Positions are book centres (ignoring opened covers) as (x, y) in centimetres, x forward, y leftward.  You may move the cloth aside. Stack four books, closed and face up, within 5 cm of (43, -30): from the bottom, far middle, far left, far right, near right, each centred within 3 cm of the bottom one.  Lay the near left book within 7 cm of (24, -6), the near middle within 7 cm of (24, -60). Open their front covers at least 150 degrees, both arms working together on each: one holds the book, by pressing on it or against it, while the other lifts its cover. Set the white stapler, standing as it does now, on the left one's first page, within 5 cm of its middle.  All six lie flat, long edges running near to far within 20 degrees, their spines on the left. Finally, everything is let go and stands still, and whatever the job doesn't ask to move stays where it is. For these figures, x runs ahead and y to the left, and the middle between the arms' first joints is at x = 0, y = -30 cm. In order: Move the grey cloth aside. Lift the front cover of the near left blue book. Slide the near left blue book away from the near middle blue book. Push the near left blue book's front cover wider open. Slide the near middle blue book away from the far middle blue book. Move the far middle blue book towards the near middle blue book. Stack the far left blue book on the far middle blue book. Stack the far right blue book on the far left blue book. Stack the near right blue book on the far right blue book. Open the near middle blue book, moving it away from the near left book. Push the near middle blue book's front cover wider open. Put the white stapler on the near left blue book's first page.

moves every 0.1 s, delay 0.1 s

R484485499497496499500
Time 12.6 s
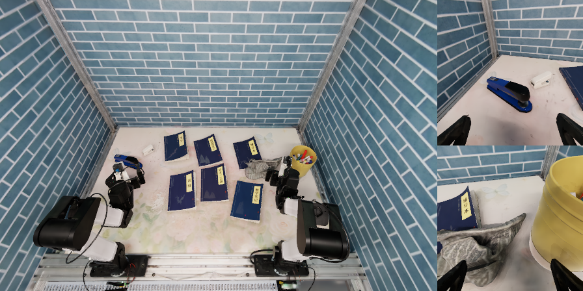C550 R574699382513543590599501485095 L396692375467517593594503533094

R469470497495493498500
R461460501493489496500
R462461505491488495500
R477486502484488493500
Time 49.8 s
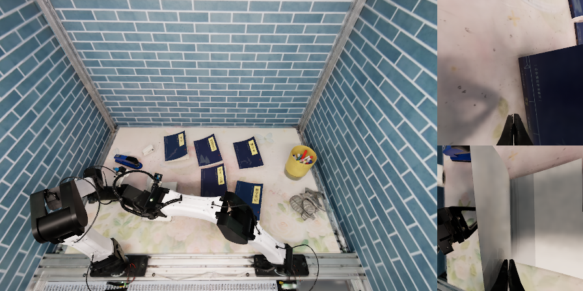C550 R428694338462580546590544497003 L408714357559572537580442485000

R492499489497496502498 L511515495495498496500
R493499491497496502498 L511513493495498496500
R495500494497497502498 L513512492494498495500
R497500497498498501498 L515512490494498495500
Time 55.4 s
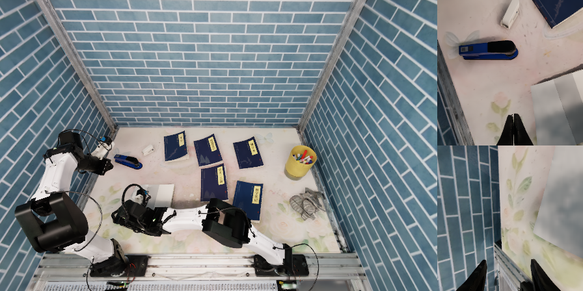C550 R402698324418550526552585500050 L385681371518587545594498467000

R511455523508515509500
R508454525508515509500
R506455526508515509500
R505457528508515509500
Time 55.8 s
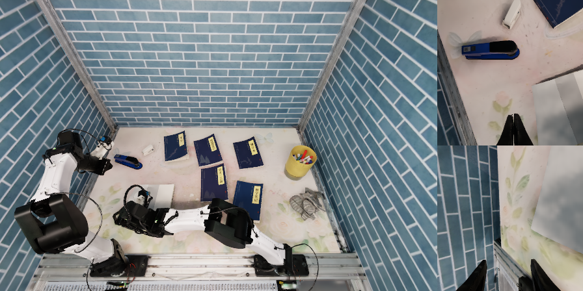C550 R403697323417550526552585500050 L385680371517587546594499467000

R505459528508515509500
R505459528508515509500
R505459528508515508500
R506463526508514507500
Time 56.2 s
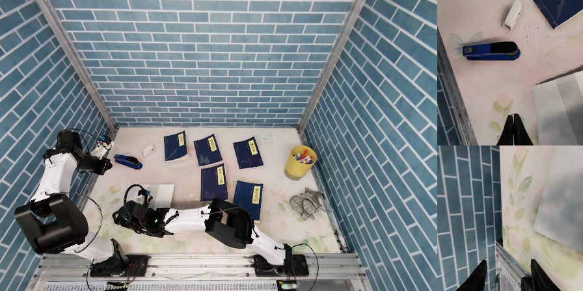C550 R403695323417548527550586500050 L385680372516587546594500467000

R506473524507513505500
R505488521505511502500
R505501516504509499500
R504506511502507498500
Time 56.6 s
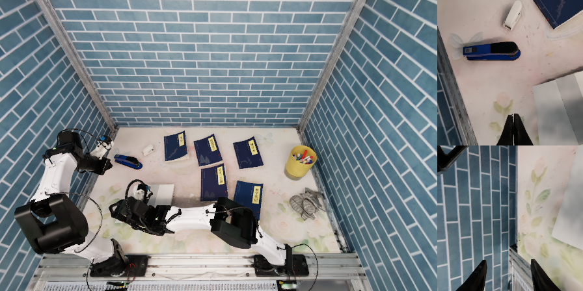C550 R403685327416541535544590501050 L385680372516587546594500467000

R503506507502505498500
R502506505501503498500
R501507502
R500507500
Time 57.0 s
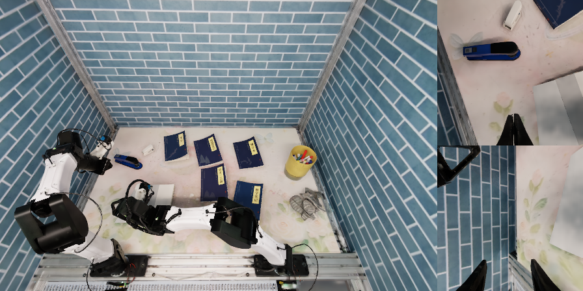C550 R404685329418540540544590501050 L385680372516587546594500467000

R499507499
R499506499
R499506499
R499506499
R499506499
R499506499
R499505499
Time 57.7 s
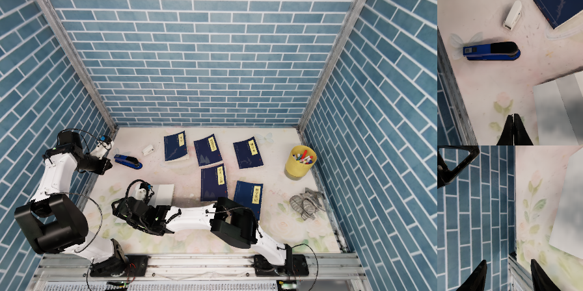C550 R404685329418541541545589500050 L385680372516587546594500467000

R499502499
R499498499
R499497499
R499497499
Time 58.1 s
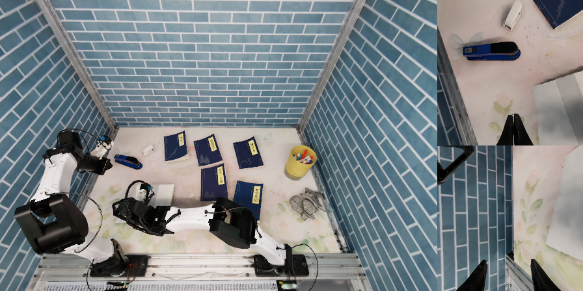C550 R404687329419542541546589500050 L385680372516587546594500467000

hold
hold
R512501508499499496500
R525502516498498492500
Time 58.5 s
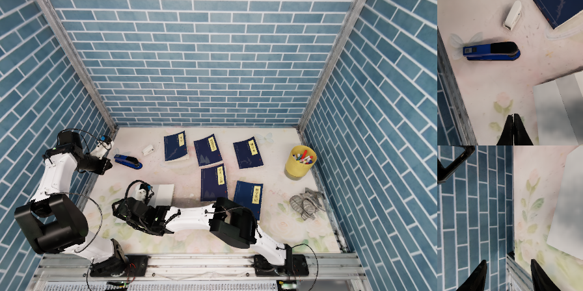C550 R404687329418542540546589500050 L385680372516587546594500467000

R537504523497497488500
R534499520498498491500
R535492517498497491500
R535490514499496491500
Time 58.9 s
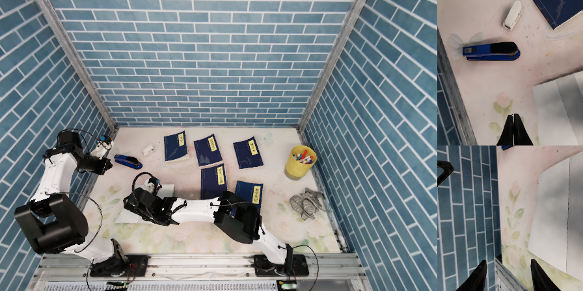C550 R413691337423552538555584497050 L385680372516587546594500467000

R541495514498495488500
R533496509498496490500
R536498514498497489500
R538500514498496488500
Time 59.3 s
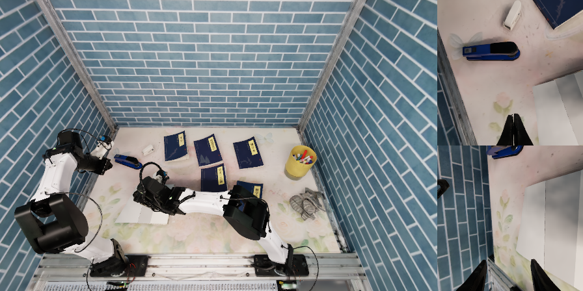C550 R420690342427558535562579497050 L385680372517587546594500467000

R544500516497496486500
R535497510498496490500
R537497512498496489500
R538497512498496489500
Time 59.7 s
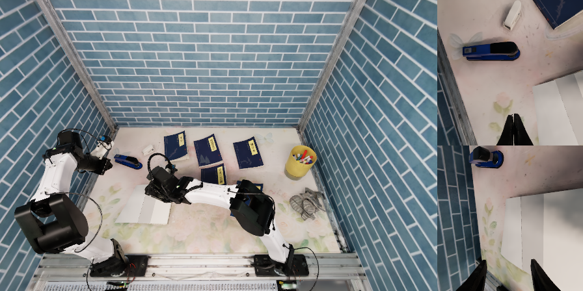C550 R430692349434568532570571495050 L385680372517587546594500467000

R543497515497495487500
R533492510498496491500
R534489513499496491500
R534487513499496490500
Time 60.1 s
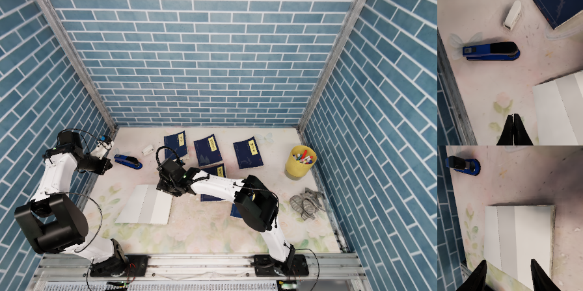C550 R442696356443578528580560494050 L385680372517587546594500467000

R539488516499495489500
R530487511499496492500
R535492513499496490500
R537494513498495489500
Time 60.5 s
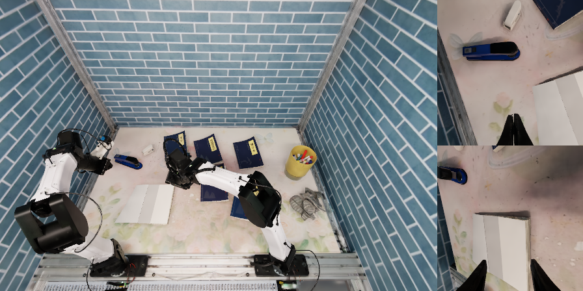C550 R452695362451583525585552494050 L385680372517587546594500467000

R540495516497495487500
R532497510498496489500
R535504511497496488500
R538512510495496485500
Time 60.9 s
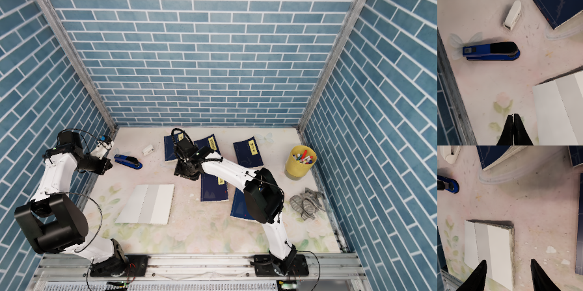C550 R461691369457587524589545496050 L385680372517587546594500467000

R542514514494495483500
R534511510495496487500
R538511510495497486500
R540511510495496485500
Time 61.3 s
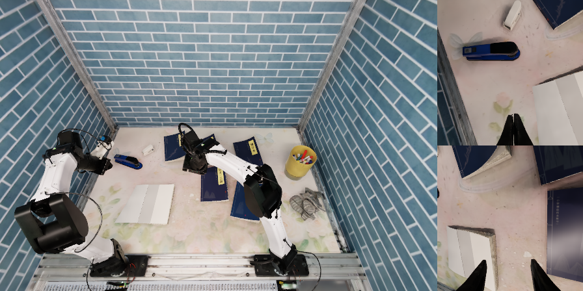C550 R471693375466592520593535497050 L385680372517587546594500467000

R543510515495496483500
R535510509496496486500
R540511510495497484500
R542512510495497483500
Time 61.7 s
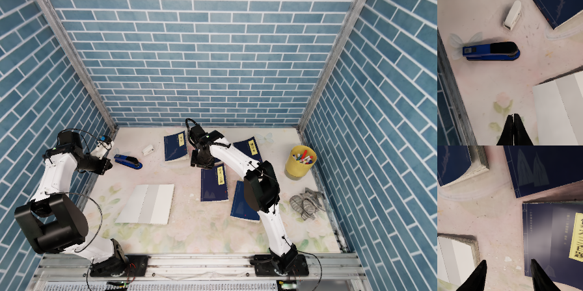C550 R480694381475595517597526499050 L385680372517587546594500467000

R542511514495496483500
R536511508495497485500
R533515505495497486500
R528518500495497487500
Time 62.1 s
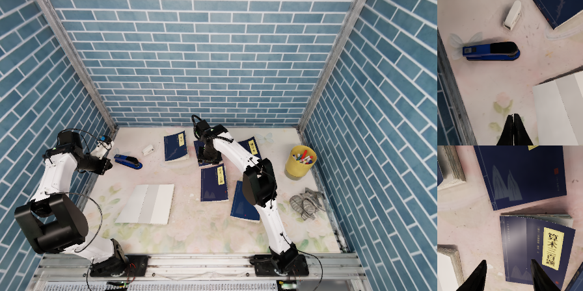C550 R489696388485598515599515500050 L385680372517587546594500467000

R524519500495498489500
R521517500496498490500
R517514500497499492500
R517511501498499492500
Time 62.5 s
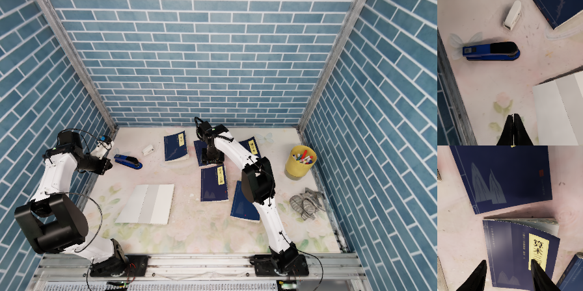C550 R493701389492599512600508502050 L385680372517587546594500467000

R516509501498500493500
R515510500498500493500
R515511499497500493500
R515510499497500493500
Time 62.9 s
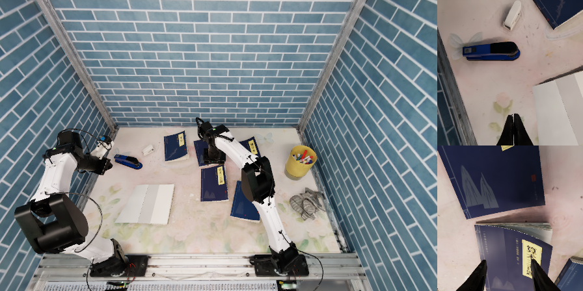C550 R495703390494599512600505503050 L385680372517587546594500467000

R513509498497500494500
R511506497497500495500
R510504496498500495500
R509504495498500496500
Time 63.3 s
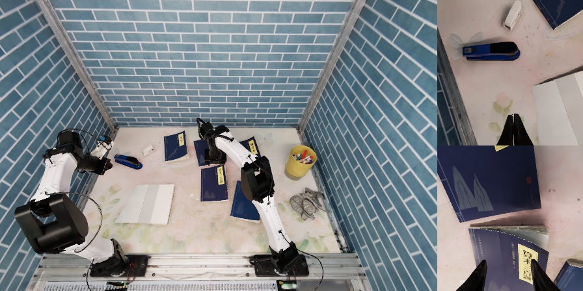C550 R497704391496599511600504503050 L385680372517587546594500467000

R509504495498500496500
R509504495497500496500
R508504495497500496500
R507504495498500497500
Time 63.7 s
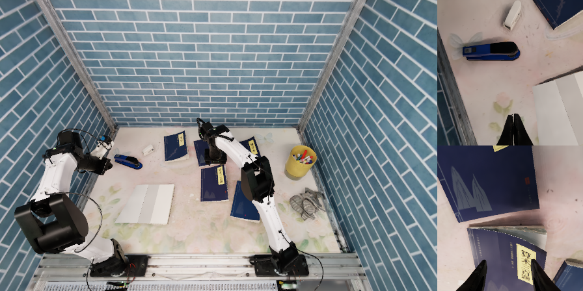C550 R497704391497599511600502503050 L385680372517587546594500467000

R504504497
R502503498
hold
hold
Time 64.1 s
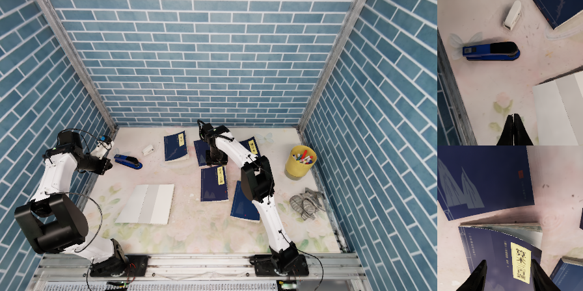C550 R499705390500600509600500503050 L385680372517587546594500467000

hold
R500505514
R501510528500498500500
R501510527
R502517520
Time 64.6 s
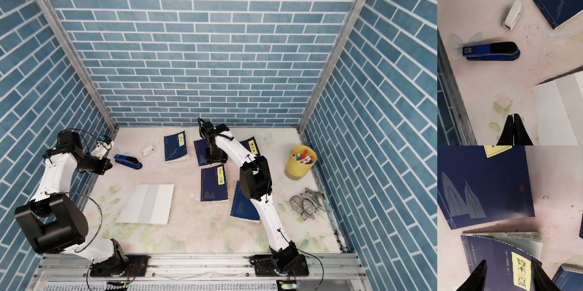C550 R499707396499599511600500504050 L385680372517587546594500467000

R503520509497498499500
R499522507
R497526504
R496524501
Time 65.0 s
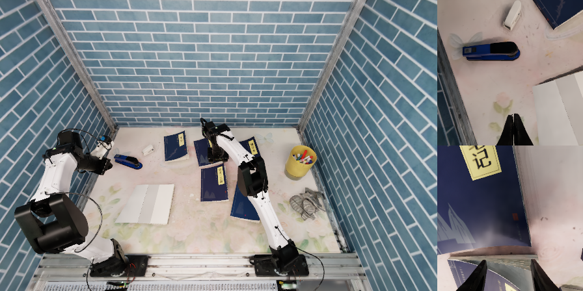C550 R501714399501600509600499504050 L385680372517587546594500467000

R494520501
R492508503503500503500
R493501501504500503500
R495500499503500502500
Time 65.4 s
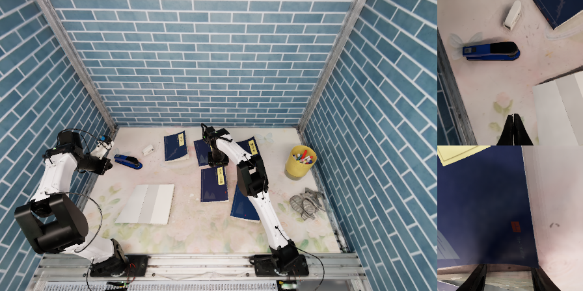C550 R501720398502600507600498505050 L385680372517587546594500467000

R495499498
R494499493
R494499488
R493499478
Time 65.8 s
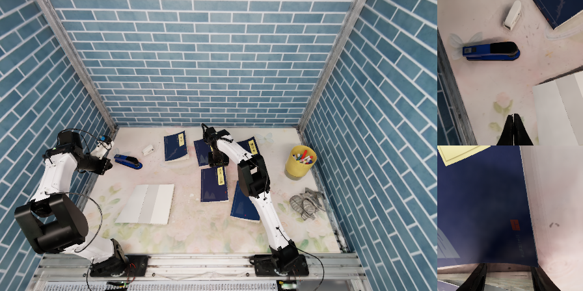C550 R501720398500600510600499504050 L385680372517587546594500467000

R492499468
R491499456
R489500450
R490500462
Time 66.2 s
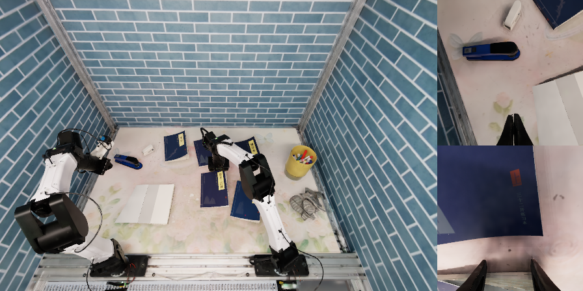C550 R501720390501599511600499504050 L385680372517587546594500467000

R489499462
R490500461
R492500465
R491500463497500502500
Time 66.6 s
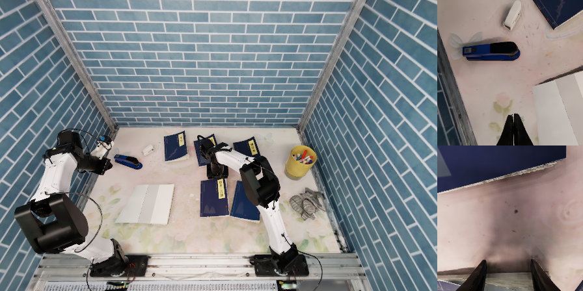C550 R500720379501599512600498505050 L385680372517587546594500467000

R490500465498500502500
R493500466497501502500
R493500468497500501500
R493499481497500502500
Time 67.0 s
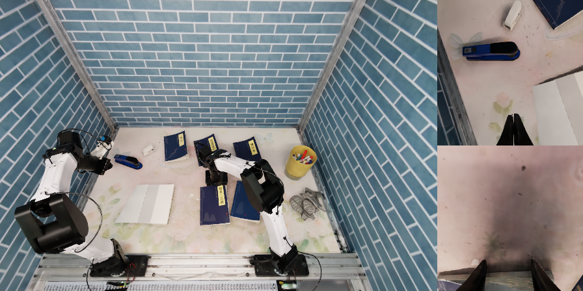C550 R499720372502599513600498505050 L385680372517587546594500467000

R495498490497500502500
R495487494497500502500
R495476496497500502500
R494457502497500502500
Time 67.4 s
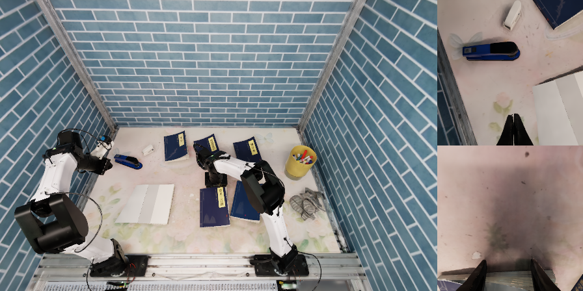C550 R499719370502599512600498505050 L385680372517587546594500467000

R493441509498500503500
R494451506
R499472498
R505493489495500499500
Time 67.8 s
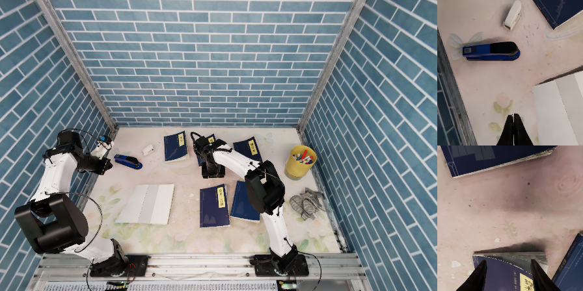C550 R496705374499599514600500505050 L385680372517587546594500467000

R502496490496500500500
R499495495
R498495496
R498495498
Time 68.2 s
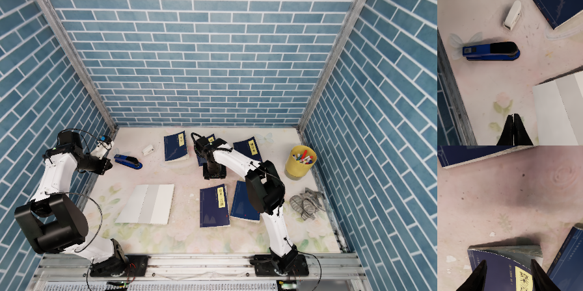C550 R497705372501600510600498505050 L385680372517587546594500467000

R497495499
R498495500
R498495501
R498495502
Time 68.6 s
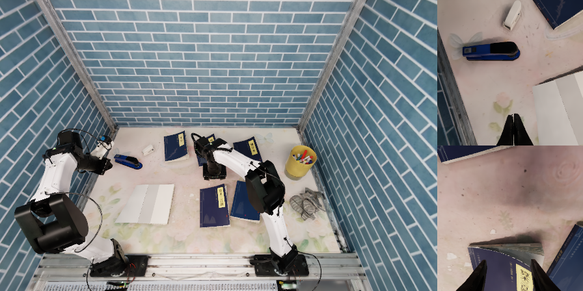C550 R497705371500600508600499505050 L385680372517587546594500467000

R499495502
R499495502
R499496502
R499496502
R499498501
hold
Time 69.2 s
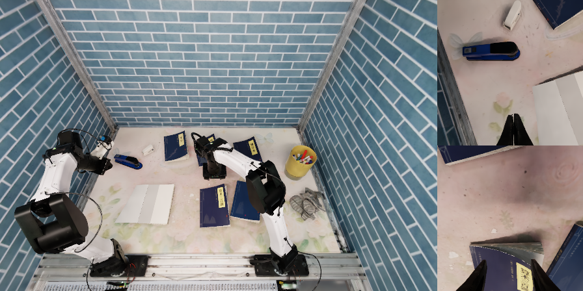C550 R497704371500600509600500505050 L385680372517587546594500467000

hold
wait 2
R502489515502499507500
R503477529504499514500
R504478543506498519500
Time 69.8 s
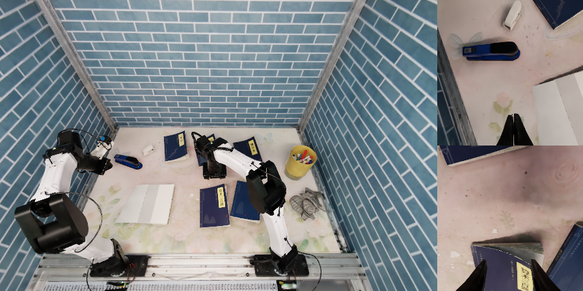C550 R497704371499600509600501505050 L385680372517587546594500467000

R504484549508497522500
R498495537506495518500
R494501535505494518500
R493503538506494519500
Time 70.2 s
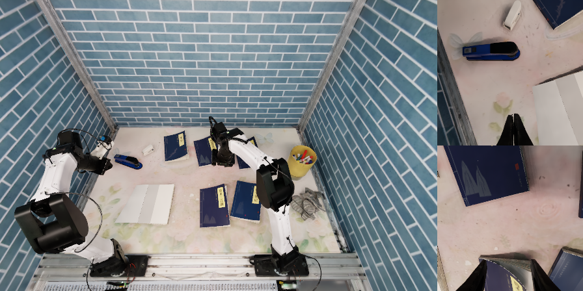C550 R502697386480597516598520502050 L385680372517587546594500467000

R492505535505494517500
R494509541505495518500
R496513544505495519500
R494516537504494517500
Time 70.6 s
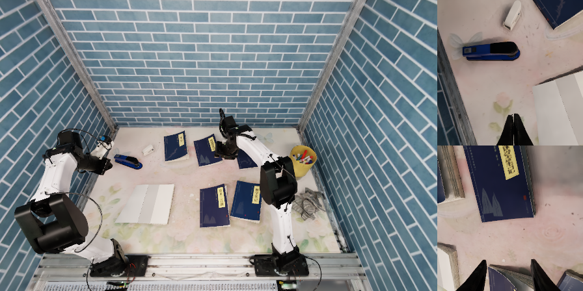C550 R503694397464591522593536506050 L385680372517587546594500467000

R495515539504494518500
R493512542505494519500
R492510538505494517500
R494519537505494517500
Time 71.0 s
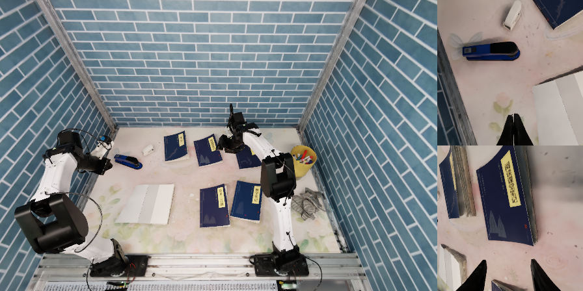C550 R504695409449582525586550509050 L385680372517587546594500467000

R495525534504494516500
R494527530504495514500
R495531523503495511500
R494530516502496508500
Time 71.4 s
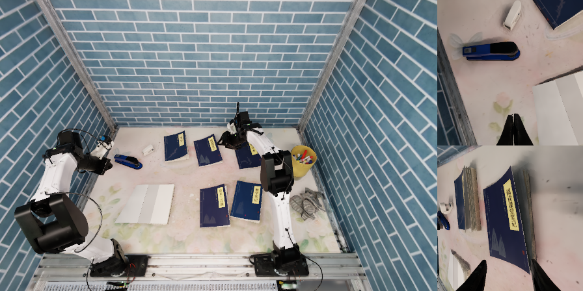C550 R505699418439574527579560512050 L385680372517587546594500467000

R493528514503496507500
R494527513502496505500
R496526512502497505500
R497526510501497504500
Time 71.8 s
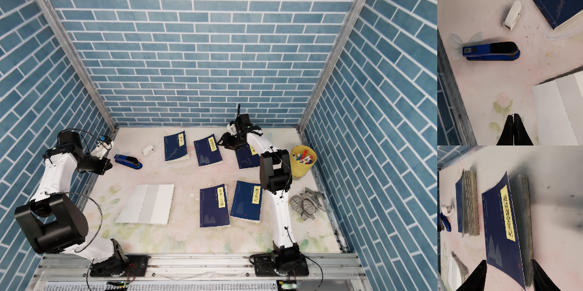C550 R504703421435571528576564514050 L385680372517587546594500467000

R498525509501497503500
R497526507501497503500
R497526507501497503500
R497525507501497503500
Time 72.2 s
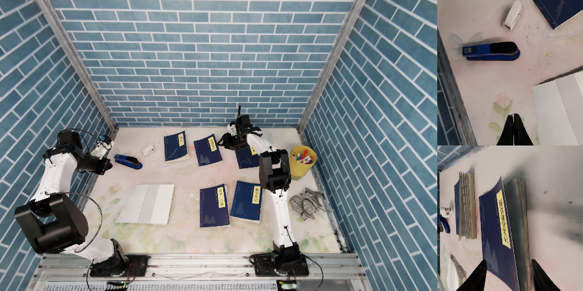C550 R504706423434569528575565515050 L385680372517587546594500467000

R498524505500497502500
R498522504500498502500
R498519503500498502500
R498517503500498502500
